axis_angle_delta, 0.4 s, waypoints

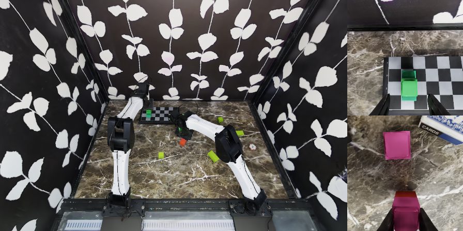R 389 -4 38, 21 -11 -97, -43 -90 1, 31. L 575 243 123, 56 -1 -83, -1 -100 1, 52. Camera -136 81 884, 64 -1 -77, 0 -100 2

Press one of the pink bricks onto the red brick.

right position: -0.1 -0.1 -0.1; rotation: -0.82 -0.57 0.03 0.7; gripper: 5.2
left position: 0.0 0.0 0.1; rotation: -0.29 -0.91 -0.29 0.2; gripper: 5.2
